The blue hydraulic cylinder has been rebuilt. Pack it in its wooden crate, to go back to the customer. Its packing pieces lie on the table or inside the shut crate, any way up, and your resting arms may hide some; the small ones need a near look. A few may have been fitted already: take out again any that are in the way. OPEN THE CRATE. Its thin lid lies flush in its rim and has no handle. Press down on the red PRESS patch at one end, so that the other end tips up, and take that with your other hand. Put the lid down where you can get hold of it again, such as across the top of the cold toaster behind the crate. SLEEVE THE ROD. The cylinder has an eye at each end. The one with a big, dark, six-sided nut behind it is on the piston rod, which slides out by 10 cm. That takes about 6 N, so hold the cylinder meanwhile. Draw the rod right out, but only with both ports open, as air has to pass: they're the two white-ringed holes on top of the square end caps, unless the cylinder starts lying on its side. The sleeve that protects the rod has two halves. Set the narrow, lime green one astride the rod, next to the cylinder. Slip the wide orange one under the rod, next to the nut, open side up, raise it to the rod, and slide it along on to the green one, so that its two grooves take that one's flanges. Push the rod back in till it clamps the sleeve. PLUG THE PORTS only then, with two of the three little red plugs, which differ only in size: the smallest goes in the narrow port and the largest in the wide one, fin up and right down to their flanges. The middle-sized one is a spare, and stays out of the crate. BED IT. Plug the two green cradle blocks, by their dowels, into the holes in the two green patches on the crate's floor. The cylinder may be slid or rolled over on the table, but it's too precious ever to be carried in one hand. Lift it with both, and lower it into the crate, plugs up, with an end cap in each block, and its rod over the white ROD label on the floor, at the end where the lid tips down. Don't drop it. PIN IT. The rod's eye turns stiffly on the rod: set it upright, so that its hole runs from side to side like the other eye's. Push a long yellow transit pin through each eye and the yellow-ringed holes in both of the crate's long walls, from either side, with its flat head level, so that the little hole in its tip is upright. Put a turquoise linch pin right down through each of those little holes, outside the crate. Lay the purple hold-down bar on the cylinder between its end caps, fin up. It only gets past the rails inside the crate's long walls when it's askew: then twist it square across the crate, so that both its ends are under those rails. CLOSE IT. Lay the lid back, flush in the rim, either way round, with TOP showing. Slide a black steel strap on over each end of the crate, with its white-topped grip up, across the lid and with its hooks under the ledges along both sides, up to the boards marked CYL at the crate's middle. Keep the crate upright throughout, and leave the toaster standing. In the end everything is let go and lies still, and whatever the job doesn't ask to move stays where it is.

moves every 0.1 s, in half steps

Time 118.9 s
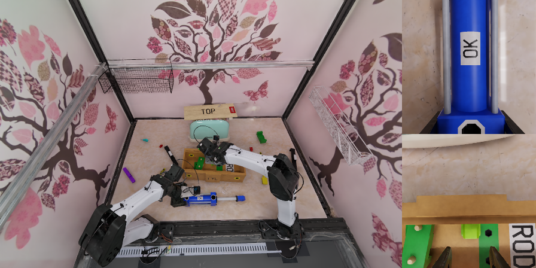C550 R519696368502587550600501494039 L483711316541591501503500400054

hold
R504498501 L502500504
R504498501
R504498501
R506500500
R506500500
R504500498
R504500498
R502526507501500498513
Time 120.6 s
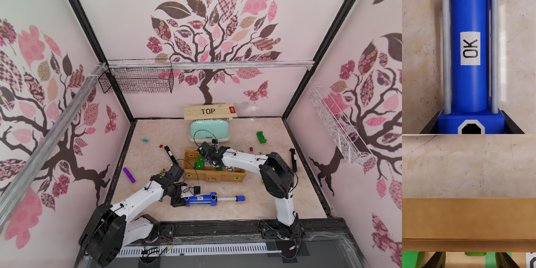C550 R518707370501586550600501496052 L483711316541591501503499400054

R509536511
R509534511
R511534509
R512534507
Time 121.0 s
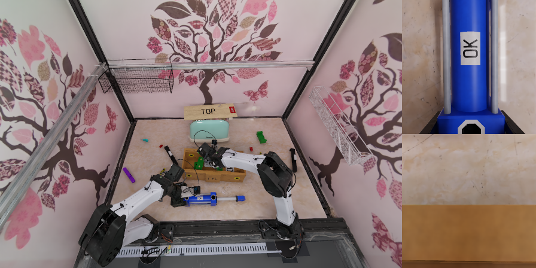C550 R517710371501586551600501496052 L483711316541591501503499400054

R512534507
R512536507
R512532507
R512526505
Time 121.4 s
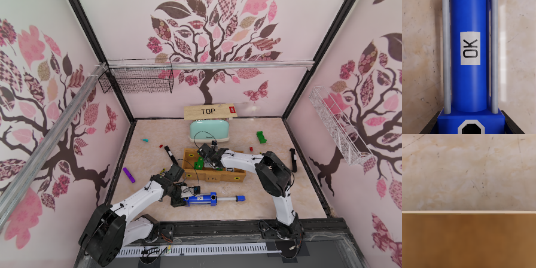C550 R517712372501586551600501496052 L483711316541591501503499400054

R512520505
R513518503
R513518503
R512518502
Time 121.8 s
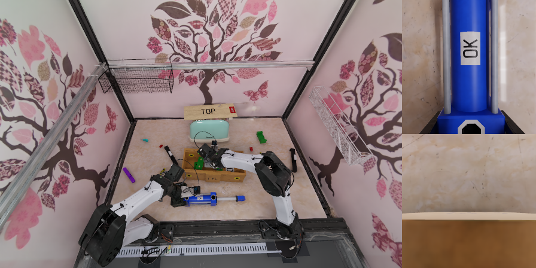C550 R518713372501586551600501496052 L483711316541591501503499400054

R512516502
R507512501
R503506500
hold
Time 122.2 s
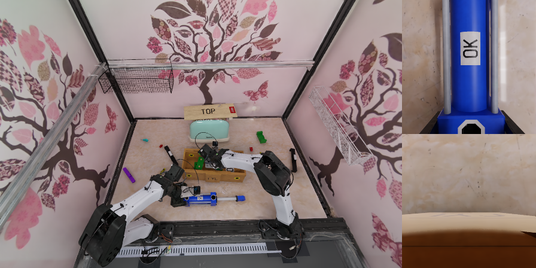C550 R519714372502586550600500496052 L483711316541591501503499400054

hold
hold
hold
hold
R500500500498502499464
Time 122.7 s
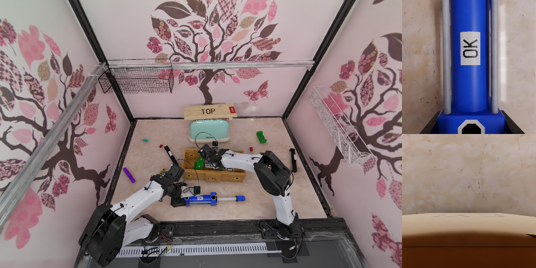C550 R519714372502586551600500496044 L483711316541591501503499400054

R500500500498502499464
R500498500498502499480
R500498500500502500490
R500498500500500500490
R500498500500500500490
R500486497
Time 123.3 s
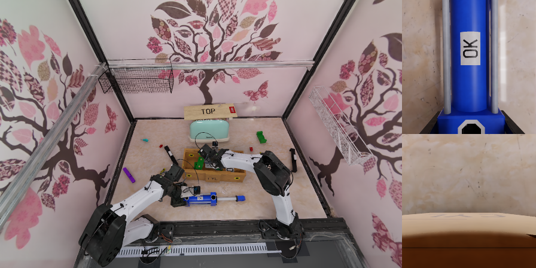C550 R519715372503586550600500496026 L483711316541591501503499400054

R502474494500502500490
R501466490 L503500503
R499456486
R494446485503502505490
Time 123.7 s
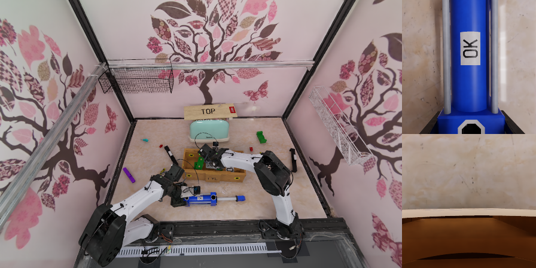C550 R521714371506588548600496494026 L483711316541591501503499400054

R493436484505500507490
R490426487506500508490
R486418491508498509490
R487416497508498509490
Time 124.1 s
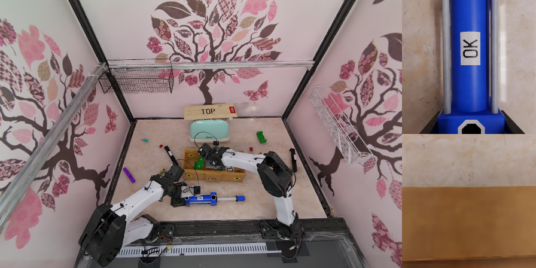C550 R521710369506588547600496494026 L483711316541591501503499400054

R491420498506500508490
R493422496506500508490
R494422495508498506490
R495422496508498506490
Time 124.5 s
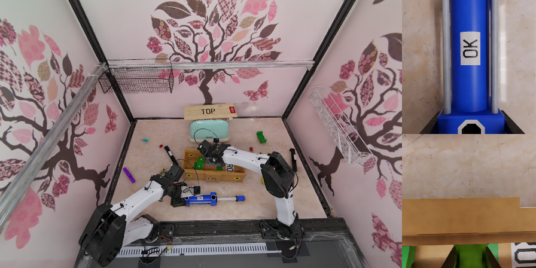C550 R521704369507588547600496494026 L483711316541591501503499400054

R495422496508498506490
R493422496506498508490
R494422495506498508490
R494422495506498508490
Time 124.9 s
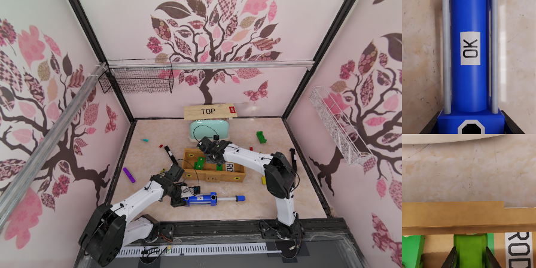C550 R520698370506588547600496494026 L483711316541591501503499400054

R495422493505496507490
R496420489503492505490
R494420485502488504490
R496404471497474503490
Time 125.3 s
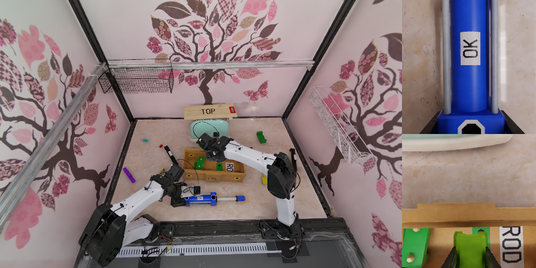C550 R520691370507588547600495496027 L483711316541591501503499400054

R495390459493462502490
R495386446490450502490
R496390439489444504490
R498416433489440504490
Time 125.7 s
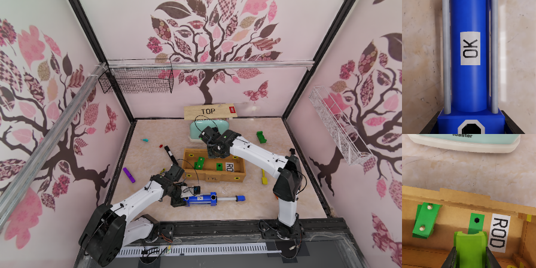C550 R521678365499590543599494515027 L483711316541591501503499400054

R495440431489438504490
R494460430491436505490
R494474430491436505490
R495484428491434505490
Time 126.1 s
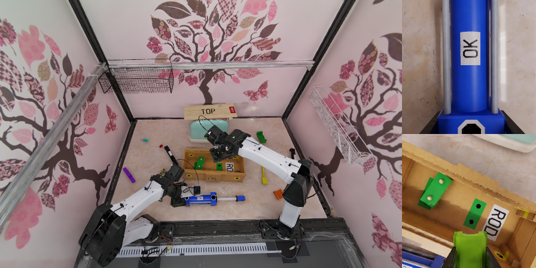C550 R522674357489593536591495541027 L483711316541591501503499400054

R492486431494434508490
R491490430497434510490
R488490433498434514490
R484492435501434517490
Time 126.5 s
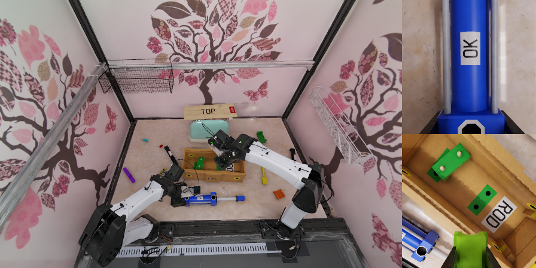C550 R525676348482595526576496565027 L483711316541591501503499400054

R483494436502434520490
R480502436503434521490
R480506436505434522490
R479516438508434525490
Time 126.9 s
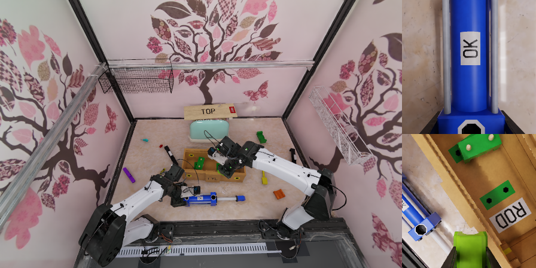C550 R527681339474595518556499583027 L483711316541591501503499400054

R476522438508434528490
R475530440510434529490
R474536441511434530490
R477540444511438530490
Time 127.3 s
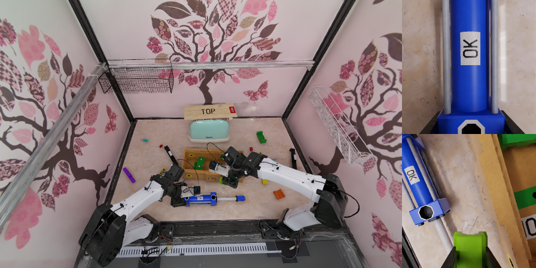C550 R529692331466594510531501595027 L483711316541591501503499400054

R480540446511444530490
R478528455510452529490
R477520462510460529490
R476512467508468528490
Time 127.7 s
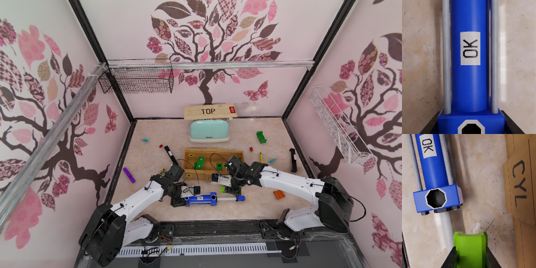C550 R530701325461592504513501599027 L483711316541591501503499400054

R479508469507472526490
R479502472505476522490
R479498475505478522490
R480494478503482521490
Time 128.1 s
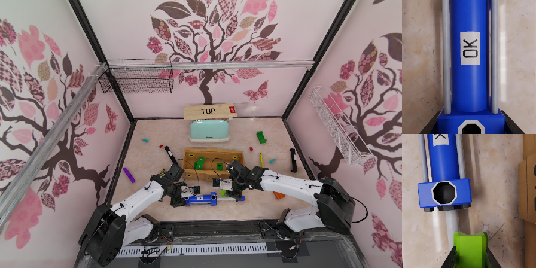C550 R531706322458591502506500600027 L483711316541591501503499400054

R482494477502484520490
R482492477503484518490
R485494477503484518490
R486494476501484517490
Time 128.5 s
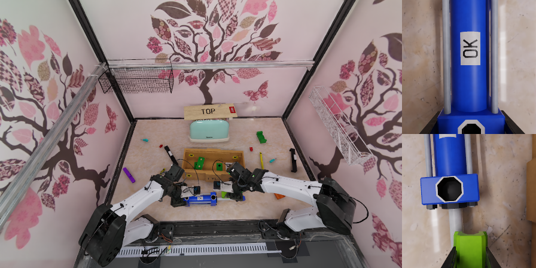C550 R531708321457590502503499600027 L483711316541591501503499400054

R484490479501486517490
R481486482501488517490
R482484485501490517490
R483482483500490516490
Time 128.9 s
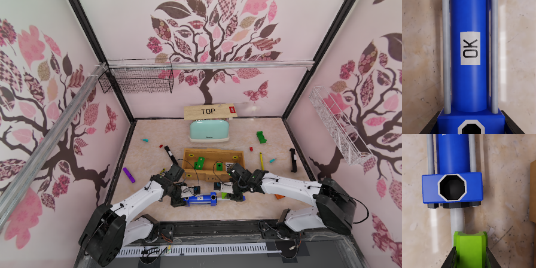C550 R531709321456590502501499600027 L483711316541591501503499400054

R483482483500490516490
R484482482498490514490
R486486486500492513490
R489490491498494509490
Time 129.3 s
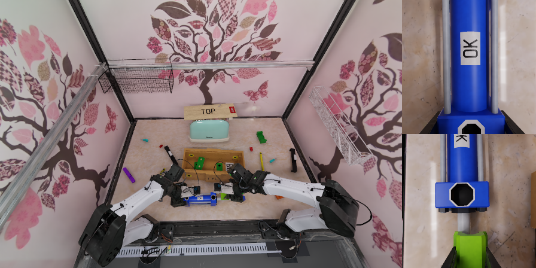C550 R530707319452588500498499600027 L483711316541591501504499400054

R494496495
hold
hold
hold
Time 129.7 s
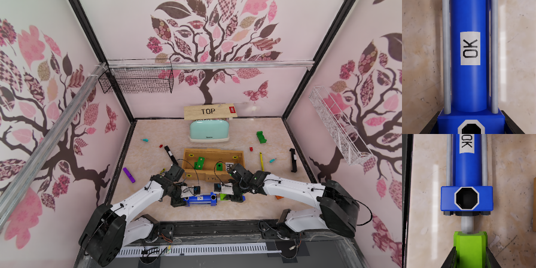C550 R529706318450587499497500600027 L483711316541591501504499400054

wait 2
R497512500502500501490
R496522499502500504490
R496524499
R496524499
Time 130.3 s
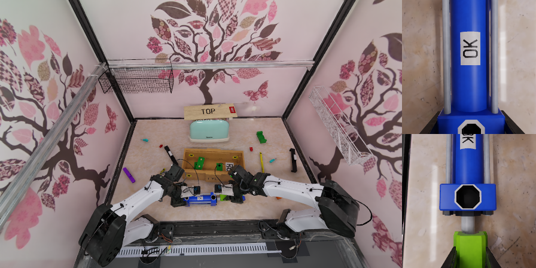C550 R529709318449586499496499600027 L483711316541591501504499400054

R492520501
R493518499
R494520498
R494522500
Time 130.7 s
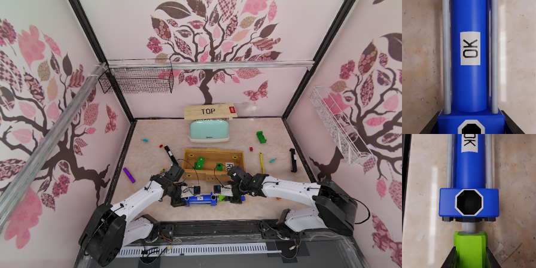C550 R528710318448585499495498600027 L483711316541591501504499400054

R492520501
R489518504
R492512504
R496508505
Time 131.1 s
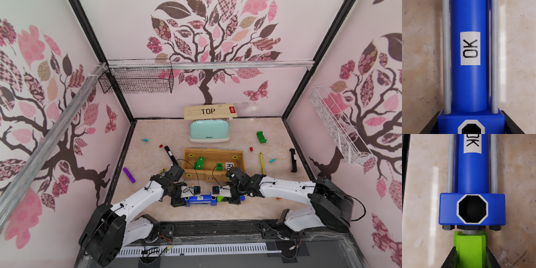C550 R526712318447585498494499600027 L483711316541591501504499400054

R499506504
R499506504
R500506506
R500506506
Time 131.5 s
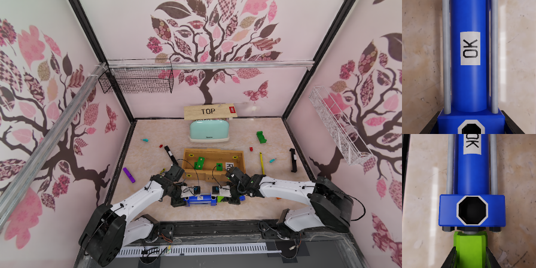C550 R526712318448585498495499600027 L483711316541591501504499400054

R500506506
R499504504
hold
hold
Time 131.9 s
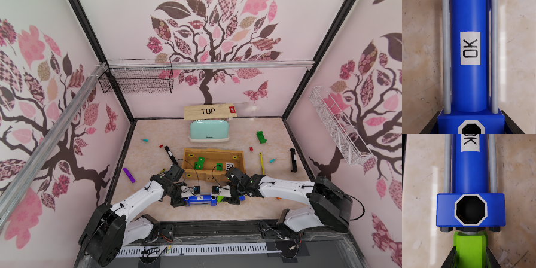C550 R526712318448586499496499600027 L483711316541591501504499400054

hold
hold
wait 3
R500500503503500500526
R500500503502500501526
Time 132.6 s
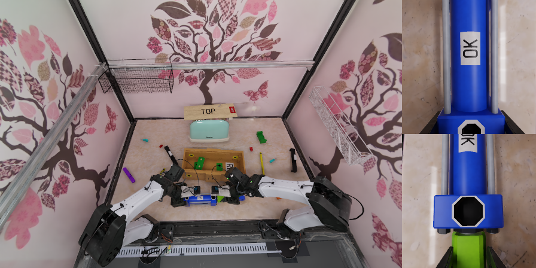C550 R526713318449586500497498600042 L483711316541591501504499400054

R502500501500500500518
R501496496
R502496494
R501496496
R504488495
R507480495
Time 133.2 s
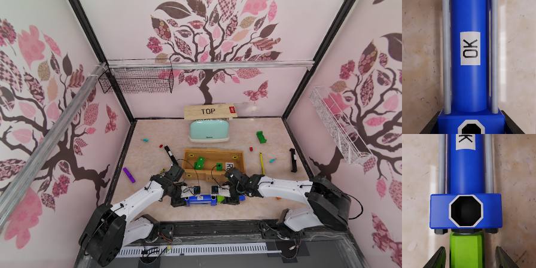C550 R526713319449586500497498600051 L483711316541591501504499400054

R508472496
R507466495
R510458498
R517454496497498500500
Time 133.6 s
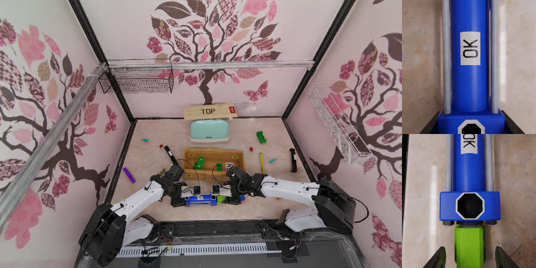C550 R527709318449586500497498600051 L483711316541591501504499400054

R523424501497500497500
R527400505497502497500
R550396524498514496500
R576412537496524492500
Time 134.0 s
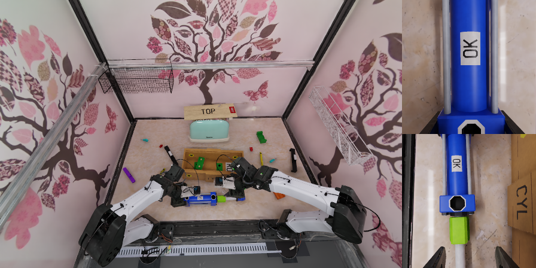C550 R531693323448585506502495600051 L483711316541591501504499400054

R594454537493530486500
R598484530490532484500
R589498522492528485500
R587500521493530486500
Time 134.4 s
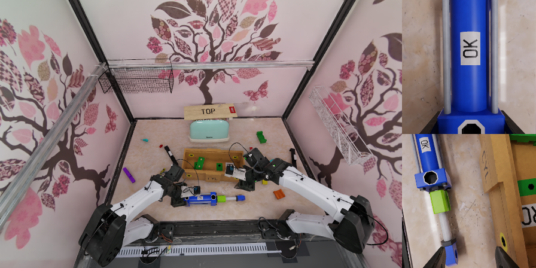C550 R544689330454588512521498598051 L483711316541591501504499400054

R589498522496530489500
R581498518498528490500
R585502514495530491500
R587506508493530489500
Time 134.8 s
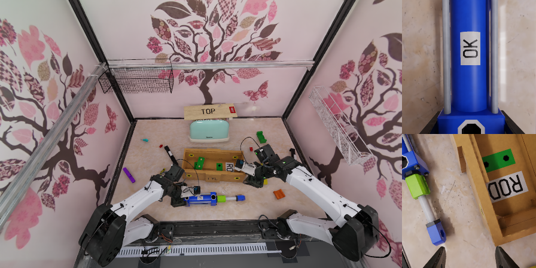C550 R556688335460590519538497593051 L483711316541591501504499400054

R581508503493528489500
R583510494493530489500
R587512489491532489500
R577514486491528489500
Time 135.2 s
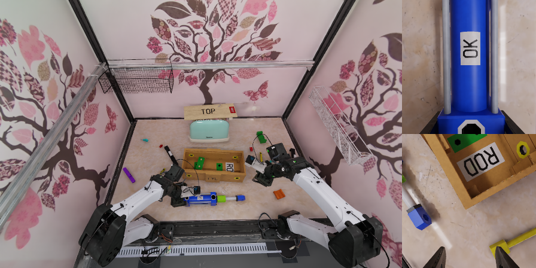C550 R569687337467591525554497584051 L483711316541591501504499400054

R579514480489528491500
R581516474489530491500
R572514474491528492500
R571514468488528493500
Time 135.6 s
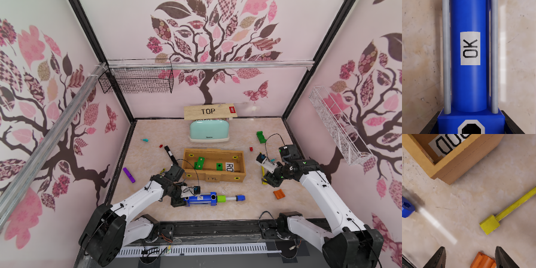C550 R581688336475593528568497573051 L483711316541591501504499400054

R573516462488532493500
R561518465487526494500
R560522456487528494500
R564526452487532494500
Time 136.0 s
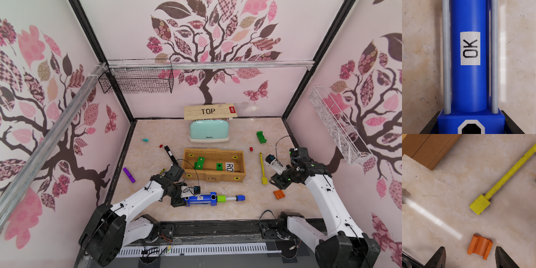C550 R591689333482594529580497560051 L483711316541591501504499400054

R553524458488528495500
R550530456488528495500
R546534458490528497500
R546536458490528497500
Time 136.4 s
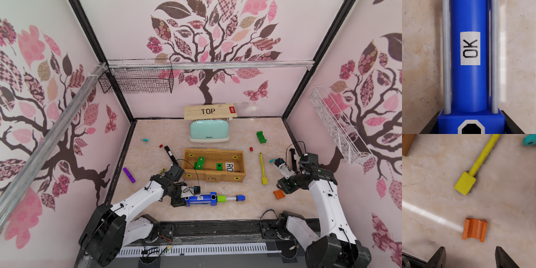C550 R600693328489595528589497545051 L483711316541591501504499400054

R531536463491520498500
R517538470493512499500
R512540473493510499500
R512534479496508499500
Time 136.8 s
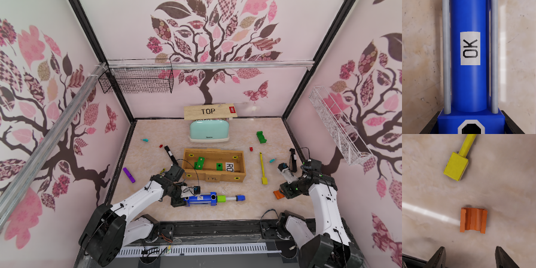C550 R603698324491596526593499537051 L483711316541591501504499400054

R510526485497508500500
R510524488498508499500
R507522488497506500500
R506522487497506500500
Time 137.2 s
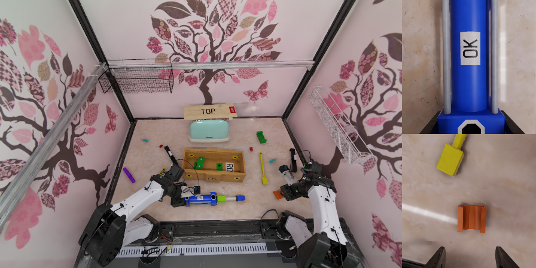C550 R605701323492596525594499533051 L483711316541591501504499400054

R506522487497506500500
R506520487
R503514490
R502510491
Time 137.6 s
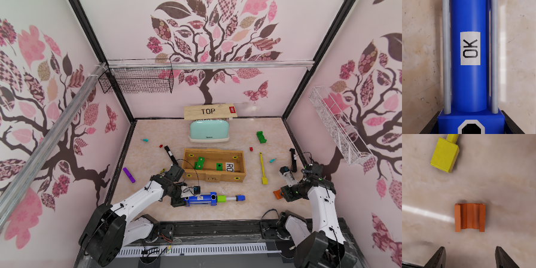C550 R606703322493596525595499531051 L483711316541591501504499400054

R499508492
R499508492
R499508492
R499508492
R499506492
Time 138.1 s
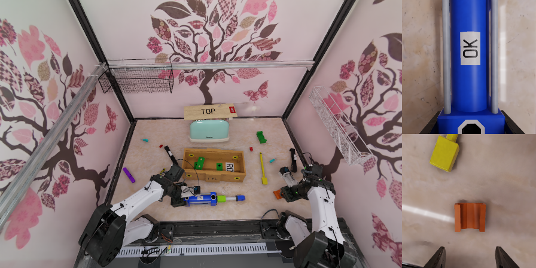C550 R606703322493597525595499532051 L483711316541591501504499400054

R500504494
R498502496
hold
hold
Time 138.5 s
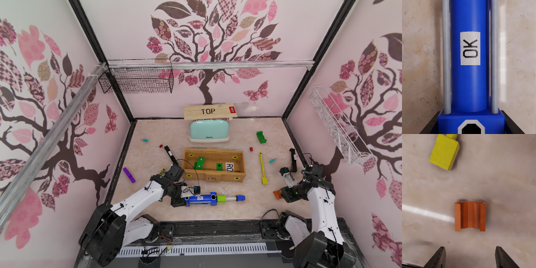C550 R606704321493597525595499532051 L483711316541591501504499400054

R500524503498502499520
R500544506500504500520
R501544508500504500511
R503536515
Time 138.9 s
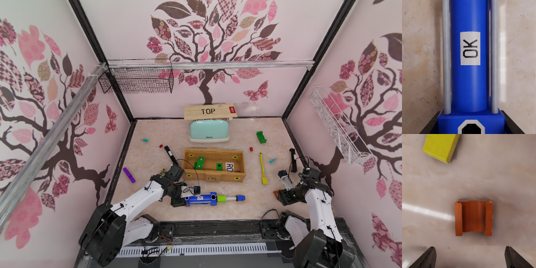C550 R605710320493597523595500531070 L483711316541591501504499400054

R505528519
R503528515504500498500
R501518514
R503514515
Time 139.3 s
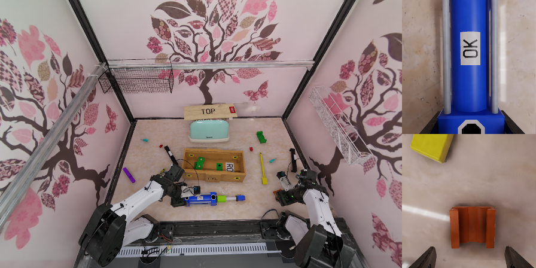C550 R605714321493597523595500531070 L483711316541591501504499400054

R501514514
R499516510
R499516510
R501514511
